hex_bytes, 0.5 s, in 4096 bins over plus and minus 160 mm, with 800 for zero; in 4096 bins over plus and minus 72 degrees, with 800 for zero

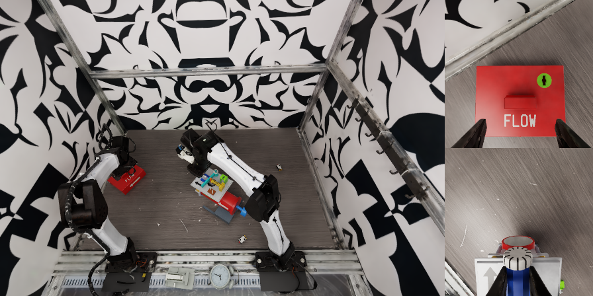R -118 713 442, -24 96 16, 54 -1 84, 20. L -508 812 516, -42 87 27, 54 0 84, 71. Camera 921, -2 78 62, 100 2 0

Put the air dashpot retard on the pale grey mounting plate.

7F77F68168047F87FFFFF80080080080080080033D
